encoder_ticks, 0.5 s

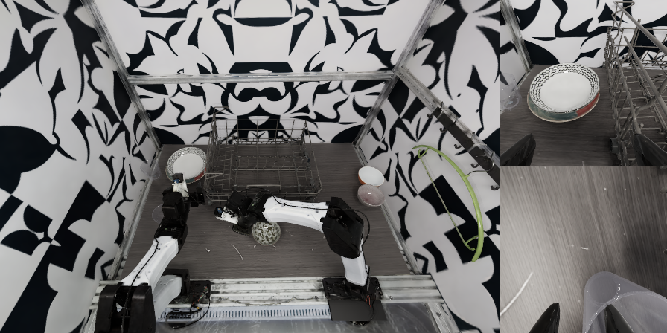R joints 62 116 88 -42 1 -16, 226 103 70, 18 30 -94, 96 -25 11, 36. L joints -1 57 21 22 -6 -2, 345 306 183, 96 5 -27, 6 -100 1, 87. Camera -129 63 888, 63 -1 -78, -2 -100 0
2755,3374,3051,1576,2057,1868,36,2037,2701,2288,2302,1979,2025,87

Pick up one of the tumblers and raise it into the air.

2754,3375,3034,1602,2064,1878,12,2037,2701,2288,2302,1979,2025,87
